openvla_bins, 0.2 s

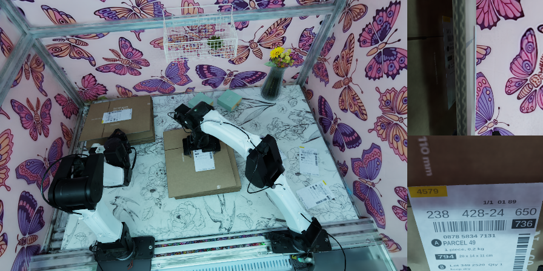R -6 71 882, 4 56 83, 99 -12 3, 94. L -360 -12 927, -34 -64 69, -7 -72 -69, 25. Camera 876, -3 -53 -85

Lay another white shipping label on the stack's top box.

125 129 127 127 122 132 255 128 129 131 101 132 126 80
